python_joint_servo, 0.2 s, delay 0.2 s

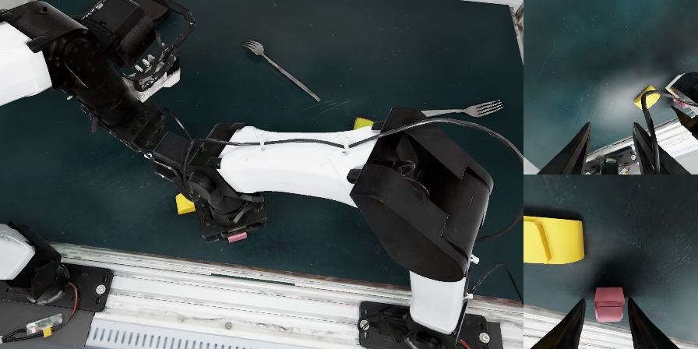R joints 68 111 75 -55 0 45, 127 17 23, 0 -1 -100, 40 -91 1, 52. L joints -30 78 64 -65 0 0, 230 175 134, 16 -9 -98, -49 -87 0, 54. Camera -106 -56 700, 45 5 -89, 12 -99 1
right.servo_j([1.189, 1.942, 1.307, -0.955, 0.004, 0.778])
right.gripper.move(0.052)
left.servo_j([-0.520, 1.365, 1.118, -1.131, -0.007, -0.004])
left.gripper.move(0.054)

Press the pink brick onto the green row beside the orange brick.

right.servo_j([1.185, 1.938, 1.280, -0.931, 0.003, 0.779])
right.gripper.move(0.048)
